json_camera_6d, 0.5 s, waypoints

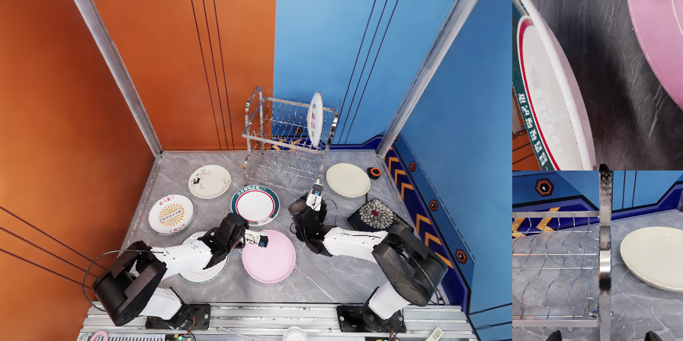R 217 103 874, 34 -52 78, 94 26 -23, 50. L -41 201 891, 33 -17 93, -22 94 26, 4. Camera 889, -2 -64 -77
{"right": {"position": [0.217, 0.103, 0.874], "rotation": [0.083, -0.810, -0.580, 0.938, 0.260, -0.230], "gripper": 0.050}, "left": {"position": [-0.041, 0.201, 0.891], "rotation": [0.916, 0.293, -0.276, -0.224, 0.941, 0.255], "gripper": 0.004}}

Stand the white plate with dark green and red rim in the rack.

{"right": {"position": [0.219, 0.108, 0.876], "rotation": [0.066, -0.822, -0.565, 0.935, 0.249, -0.254], "gripper": 0.050}, "left": {"position": [-0.034, 0.161, 0.805], "rotation": [0.885, 0.078, -0.459, 0.058, 0.960, 0.274], "gripper": 0.000}}
